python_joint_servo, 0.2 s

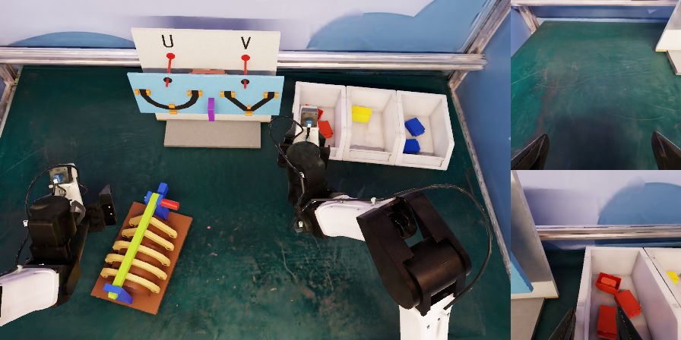R joints 27 121 60 47 32 7, 513 -144 101, 97 -11 -24, -11 -99 2, 36. L joints 0 89 22 40 -6 -3, 376 319 65, 88 11 -47, 11 -99 -2, 97. Camera -2 -3 859, 48 -4 -88, -2 -100 3
right.servo_j([0.471, 2.104, 1.041, 0.813, 0.562, 0.118])
right.gripper.move(0.036)
left.servo_j([-0.003, 1.562, 0.384, 0.703, -0.108, -0.053])
left.gripper.move(0.097)

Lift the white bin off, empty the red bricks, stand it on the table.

right.servo_j([0.489, 2.137, 1.090, 0.865, 0.591, 0.101])
right.gripper.move(0.035)
